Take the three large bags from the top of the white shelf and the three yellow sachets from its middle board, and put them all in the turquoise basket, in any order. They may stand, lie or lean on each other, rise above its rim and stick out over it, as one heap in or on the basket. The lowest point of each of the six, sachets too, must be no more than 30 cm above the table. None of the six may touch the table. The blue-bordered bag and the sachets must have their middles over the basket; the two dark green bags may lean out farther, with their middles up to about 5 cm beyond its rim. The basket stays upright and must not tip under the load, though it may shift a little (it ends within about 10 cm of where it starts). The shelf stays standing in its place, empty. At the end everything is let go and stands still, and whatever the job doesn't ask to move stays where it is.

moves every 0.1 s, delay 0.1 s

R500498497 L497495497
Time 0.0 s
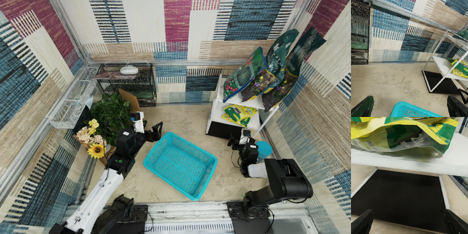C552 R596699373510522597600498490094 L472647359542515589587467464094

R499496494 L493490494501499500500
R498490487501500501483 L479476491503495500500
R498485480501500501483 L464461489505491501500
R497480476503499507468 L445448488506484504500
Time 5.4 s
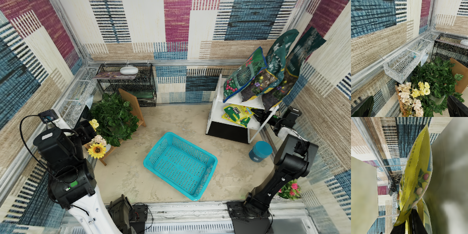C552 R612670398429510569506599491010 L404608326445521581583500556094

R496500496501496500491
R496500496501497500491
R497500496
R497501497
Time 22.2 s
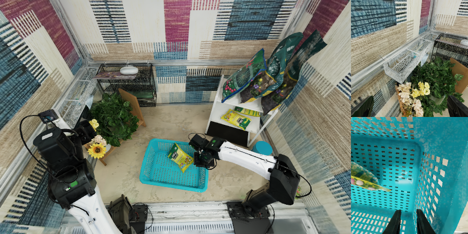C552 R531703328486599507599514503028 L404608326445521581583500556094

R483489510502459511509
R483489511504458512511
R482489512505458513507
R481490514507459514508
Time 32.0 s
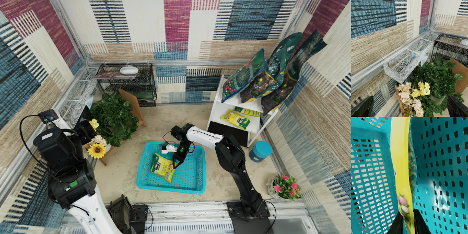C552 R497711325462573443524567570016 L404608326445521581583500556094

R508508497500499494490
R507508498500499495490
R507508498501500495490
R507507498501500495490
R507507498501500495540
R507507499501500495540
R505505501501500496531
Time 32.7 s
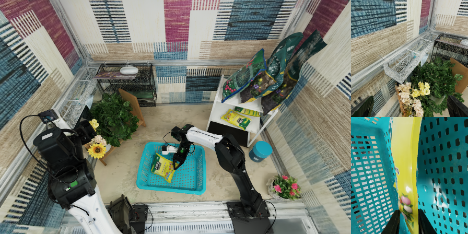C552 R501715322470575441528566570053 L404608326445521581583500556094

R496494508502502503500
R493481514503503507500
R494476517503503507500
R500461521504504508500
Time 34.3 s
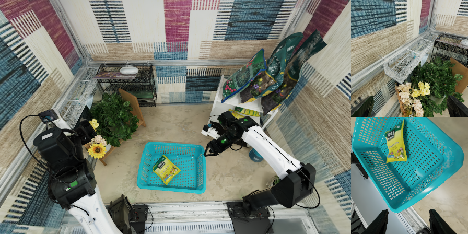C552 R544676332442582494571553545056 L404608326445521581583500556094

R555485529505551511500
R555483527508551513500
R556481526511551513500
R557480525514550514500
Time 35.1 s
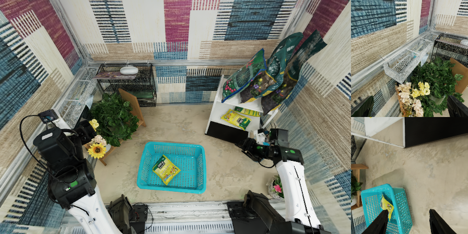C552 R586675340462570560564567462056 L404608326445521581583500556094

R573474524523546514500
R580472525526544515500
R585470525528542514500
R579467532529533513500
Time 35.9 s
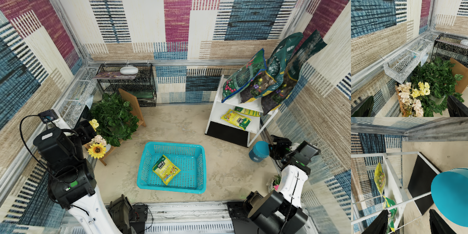C552 R630678355502546589497589454056 L404608326445521581583500556094

R510457567527495498500
R505456554523495495500
R507452542520498492500
R509451525518500490500
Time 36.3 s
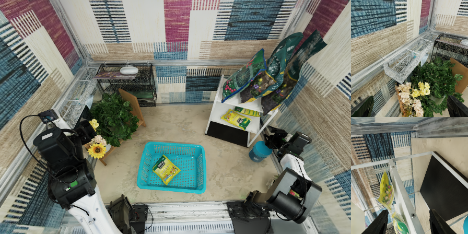C552 R630679371494537593492592462056 L404608326445521581583500556094

R509455516515501490500
R507462510513501491500
R507467508512501492500
R506468508511500492500
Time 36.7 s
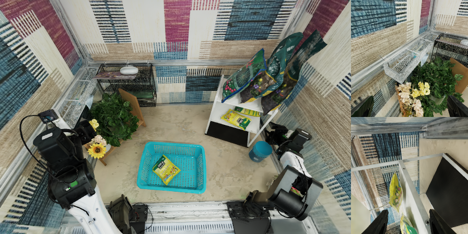C552 R630676373495534594493594466056 L404608326445521581583500556094

R506468508511500492500
R505471507510500492500
R504476505509500493500
R502484503506500495500
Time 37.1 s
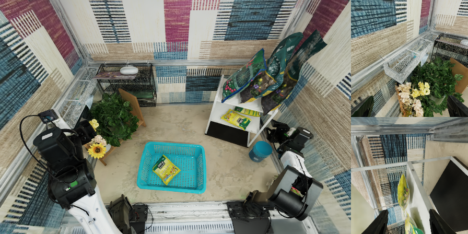C552 R632671375497528596498596472056 L404608326445521581583500556094

R501489501504500497500
R500494500
R500496500
R499497499
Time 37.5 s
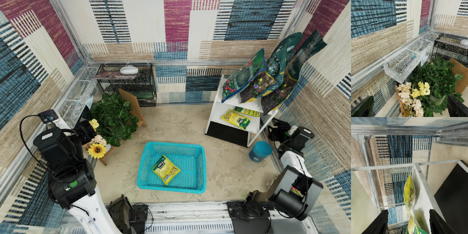C552 R632669375497525597500597475056 L404608326445521581583500556094

R499499499
hold
hold
hold
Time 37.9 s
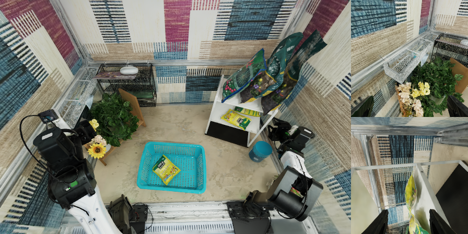C552 R632668375497524597501597476056 L404608326445521581583500556094

hold
R498502506499497501500
R495502513498493501500
R491503524498488501500
R487510532496483501500
R481518535494479501500
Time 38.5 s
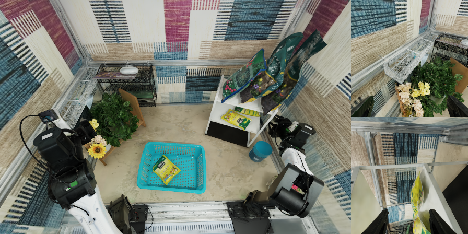C552 R631665382491522597503597478056 L404608326445521581583500556094

R477521534494478501500
R475521531495477501500
R475521528495477501500
R477522525496478501500
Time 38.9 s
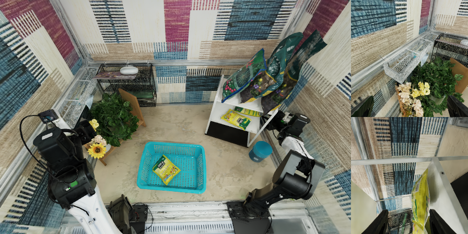C552 R626667394473525593508597476056 L404608326445521581583500556094

R477523522496479501500
R476523518496480502500
R476522516496481502500
R477522513496483503500
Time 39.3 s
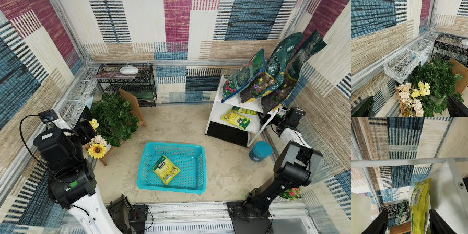C552 R622669401459526587513597477056 L404608326445521581583500556094

R481520510497486503500
R486517505497489502460
R489514501498492502460
R491510499498493502463
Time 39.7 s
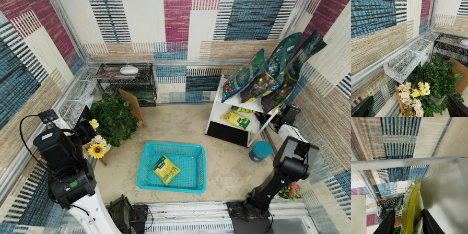C552 R619673404453528584513596476020 L404608326445521581583500556094

R492507499499494501481
R493506499500494501485
R493506499500494501485
R494506499500495502485
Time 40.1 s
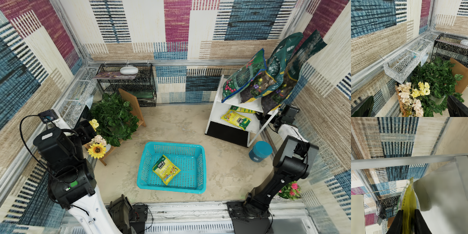C552 R618673404451528583514596476017 L404608326445521581583500556094

R494505499500496502490
R495505498500497502490
R496505498499497501490
R496504498
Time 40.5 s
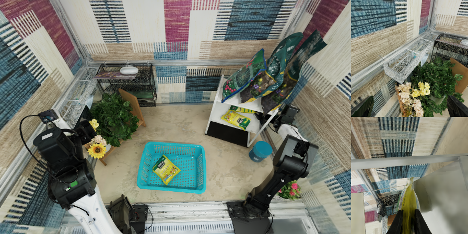C552 R618673404449527582514596477017 L404608326445521581583500556094

R497504498
R498504498
R498504499
R499503499
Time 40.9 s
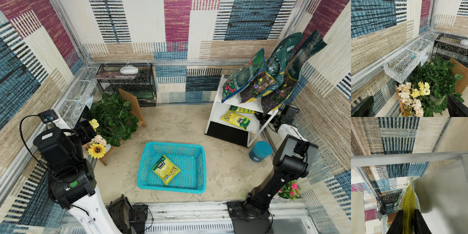C552 R617673404448527581514596477017 L404608326445521581583500556094

R499503499
R500503499
R500498499499501500490
R500493498
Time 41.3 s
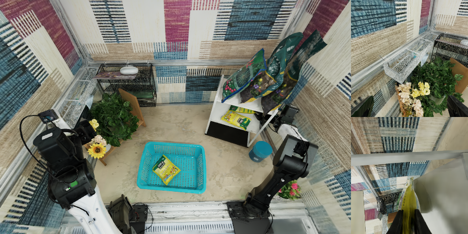C552 R617673404448527581514596477017 L404608326445521581583500556094

R503484493499506500490
R505475489499509500490
R508472482500513500490
R512469478503516500490
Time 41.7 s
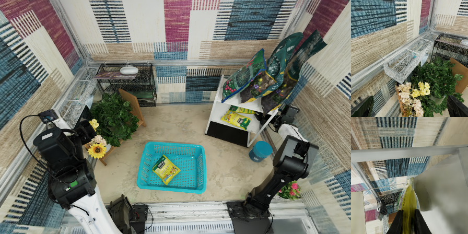C552 R617673402449529581512596473017 L404608326445521581583500556094

R518468475505518500490
R524469476507519499490
R531469477508520498490
R535467477508521497490
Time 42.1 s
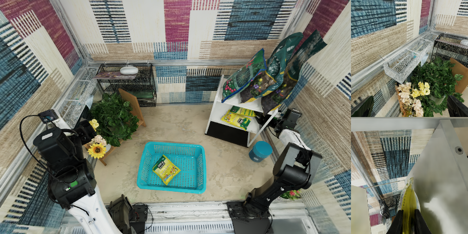C552 R617671393456530585507595470017 L404608326445521581583500556094

R534467480508520496490
R531468484508519496490
R525471491508515496490
R520472497508512496490
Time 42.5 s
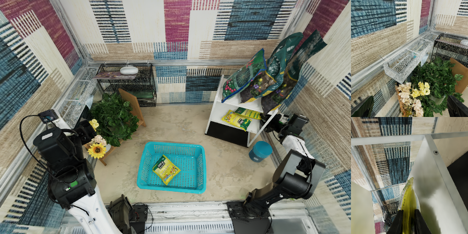C552 R621670387465530589504595469017 L404608326445521581583500556094

R518471500509511495490
R518471500509510495490
R517471500509510495490
R517471500509510495490
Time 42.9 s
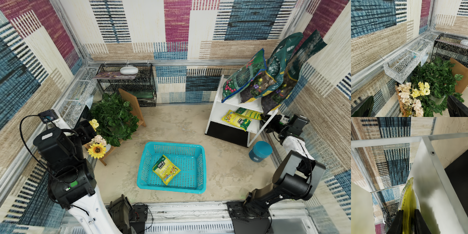C552 R622669387466530589503595469017 L404608326445521581583500556094

R515472501509509495490
R511478502508506496490
R507487503505503497490
R504495502503501498490
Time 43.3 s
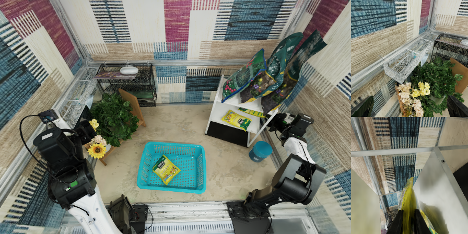C552 R626663387474525593504597475016 L404608326445521581583500556094

R502499501
hold
hold
R499502501
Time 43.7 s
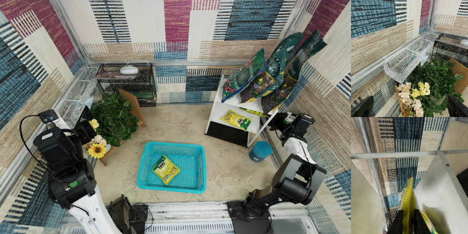C552 R626662387475524594505597477016 L404608326445521581583500556094

R499502500
R499502500
R502501495499503500490
R504500489499506500490
R509497478498512500490
R514491471498517500490
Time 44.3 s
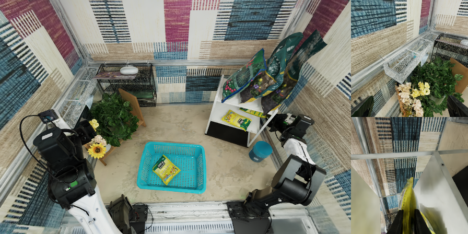C552 R627664385479526594504597475016 L404608326445521581583500556094

R516488467497521500490
R517493466495522502490
R518501467492524505490
R520508467490525507490
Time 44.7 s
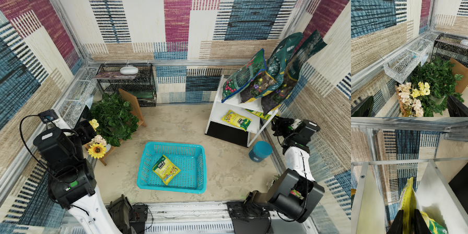C552 R631658374498526597501597474016 L404608326445521581583500556094

R521513465489526509490
R521514463489526510490
R521516461489527511490
R520516459489528512490
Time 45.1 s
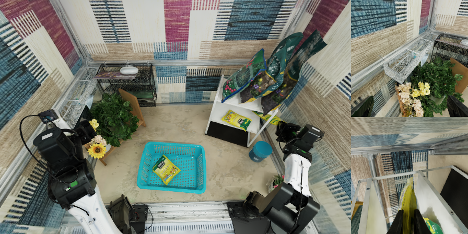C552 R637659364519534592488594468016 L404608326445521581583500556094

R518518456488528512490
R517519453488529513490
R513520448487530514490
R510521444486531514490
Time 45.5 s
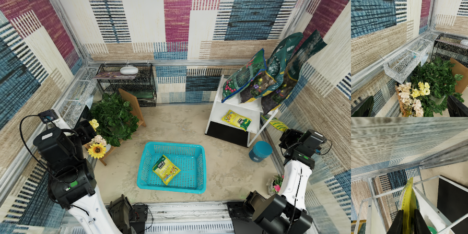C552 R641662352539544581470589466016 L404608326445521581583500556094

R503520439485531513490
R499517435484530512490
R488511435482525509490
R480506437481520506490
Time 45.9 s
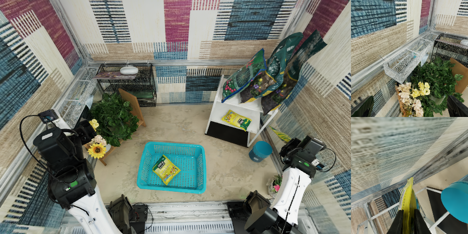C552 R641667335552558562452580465016 L404608326445521581583500556094

R468501445480509503490
R460499452480501502490
R452499465481490503490
R448498475483483503490
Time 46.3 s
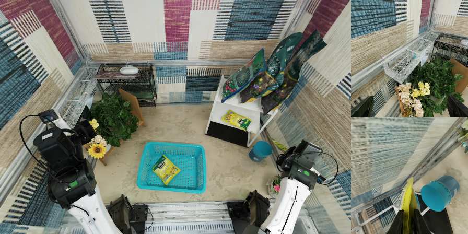C552 R629664322553566554451575456016 L404608326445521581583500556094

R439498488485472504490
R432499497487464505490
R431502500486458505490
R431503500486456504490
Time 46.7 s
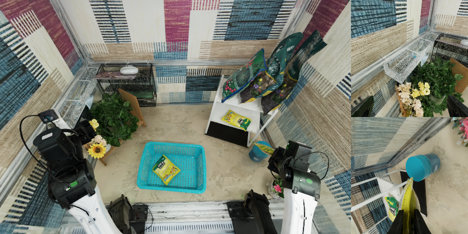C552 R608661323528572564470570435016 L404608326445521581583500556094

R433504500486454501490
R432505501486452500490
R431505499487452498490
R430503497489452497490
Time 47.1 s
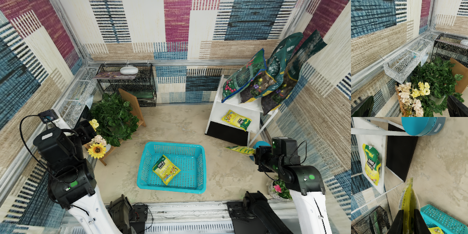C552 R585662326493578562506562422016 L404608326445521581583500556094

R426501494491451496490
R424500493493451496490
R421500489495453497490
R418500487497454498490
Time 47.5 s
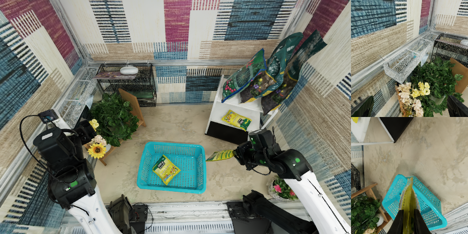C552 R560663325467583544548555432016 L404608326445521581583500556094

R420500487499460500490
R425499490500467502490
R436499502502479503490
R444498513503487503490
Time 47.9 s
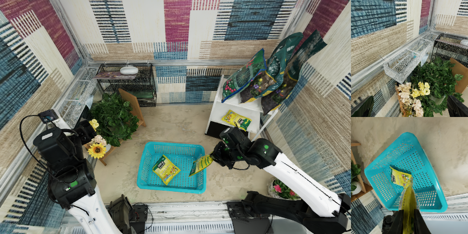C552 R535666321454585526571552452016 L404608326445521581583500556094

R449504530504496503490
R452510541505501503490
R461521539505504502490
R470527534504505502490
